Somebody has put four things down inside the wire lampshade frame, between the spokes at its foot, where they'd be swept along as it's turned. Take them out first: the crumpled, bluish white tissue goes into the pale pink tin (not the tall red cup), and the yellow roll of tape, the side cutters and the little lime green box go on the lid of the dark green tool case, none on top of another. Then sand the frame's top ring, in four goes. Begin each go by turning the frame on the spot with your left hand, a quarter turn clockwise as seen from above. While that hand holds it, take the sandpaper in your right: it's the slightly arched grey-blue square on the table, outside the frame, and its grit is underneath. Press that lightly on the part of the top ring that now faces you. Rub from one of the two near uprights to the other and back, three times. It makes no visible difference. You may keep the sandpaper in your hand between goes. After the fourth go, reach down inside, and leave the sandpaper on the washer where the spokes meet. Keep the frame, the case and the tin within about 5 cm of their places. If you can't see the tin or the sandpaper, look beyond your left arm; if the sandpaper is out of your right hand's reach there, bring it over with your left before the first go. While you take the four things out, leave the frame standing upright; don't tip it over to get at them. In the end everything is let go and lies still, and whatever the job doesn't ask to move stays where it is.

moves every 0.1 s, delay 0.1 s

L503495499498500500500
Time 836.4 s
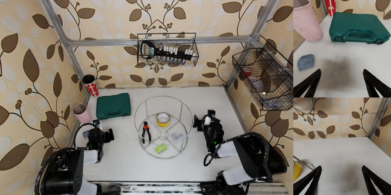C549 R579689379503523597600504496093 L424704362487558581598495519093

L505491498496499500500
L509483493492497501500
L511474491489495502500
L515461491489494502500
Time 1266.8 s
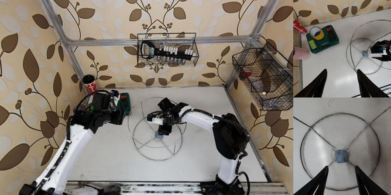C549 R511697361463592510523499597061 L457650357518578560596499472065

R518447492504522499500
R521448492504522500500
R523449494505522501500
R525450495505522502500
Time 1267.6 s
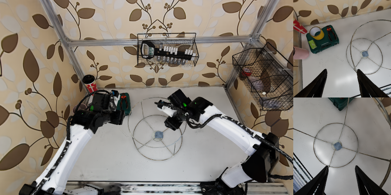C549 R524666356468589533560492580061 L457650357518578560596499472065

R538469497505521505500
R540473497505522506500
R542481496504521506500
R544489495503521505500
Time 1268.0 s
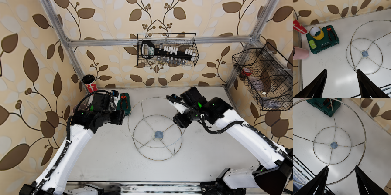C549 R535655354469584544575493566061 L457650357518578560596499472065

R546496495502520505500
R545498496502519505500
R531499498502514503500
R525498498502511503500
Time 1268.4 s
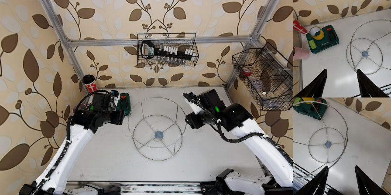C549 R550653352475581553588496548061 L457650357518578560596499472065

R522500499501510503500
R525501499501510503500
R520500500502508503500
R514499499502506503500
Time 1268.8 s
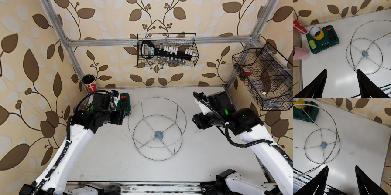C549 R559652351479580557593497537061 L457650357518578560596499472065

R510500500501505502500
R509500502501504502500
R509500502501504502500
R508500501501504502500
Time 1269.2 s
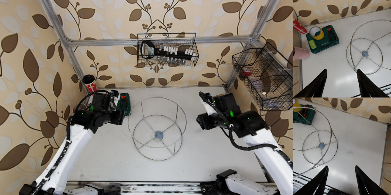C549 R563652350481579559595499532061 L457650357518578560596499472065

R507499501501503502500
R507499501501503502500
R506500501
R503501501
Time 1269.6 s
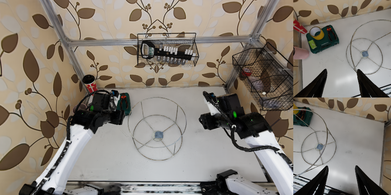C549 R566652350483578560596500528061 L457650357518578560596499472065

hold
R499501502
R499501502
R499501502
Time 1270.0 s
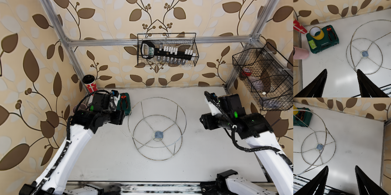C549 R567652350483578560596500527061 L457650357518578560596499472065

R499500502
R499499502
R499499502
R499499502
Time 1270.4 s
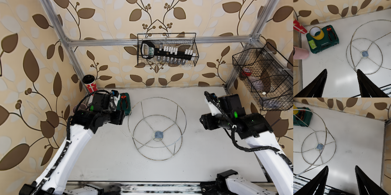C549 R567652350483578560596501527061 L457650357518578560596499472065

R499499502
R500499502
hold
hold
hold
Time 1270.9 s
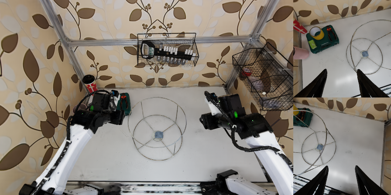C549 R567652350482578560596501527061 L457650357518578560596499472066

hold
hold
hold
hold
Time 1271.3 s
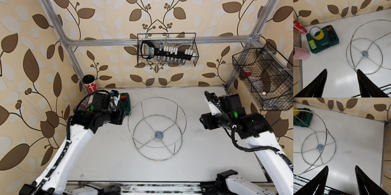C549 R567652350482578560596500527061 L457650357518578560596499472066

hold
hold
hold
hold
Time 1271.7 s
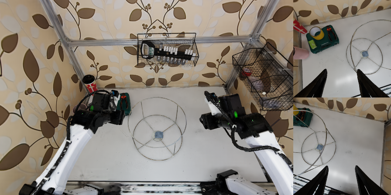C549 R567652350482578560596500527061 L457650357518578560596499472066

hold
hold
hold
hold
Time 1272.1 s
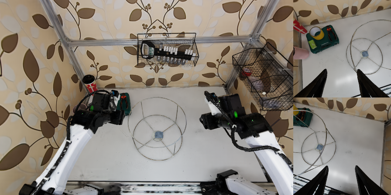C549 R567652350482578560596500527061 L457650357518578560596499472066

done
